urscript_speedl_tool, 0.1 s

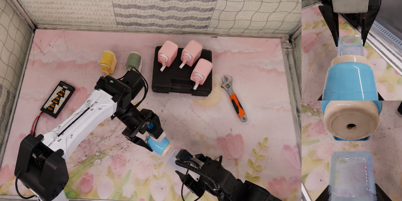R 106 770 74, -54 72 43, 62 -1 79, 54. L 15 735 147, 64 58 -50, -62 1 -78, 56. Camera 911, 0 94 35, 100 0 0

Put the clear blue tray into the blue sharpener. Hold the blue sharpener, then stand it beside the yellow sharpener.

speedl(in_tool([0.027, -0.004, 0.032, 0.01, 0.05, 0.01]), a=5) # right
rq_move(220) # right
speedl(in_tool([0.000, -0.004, 0.000, 0.00, 0.00, 0.00]), a=5) # left
rq_move(214) # left
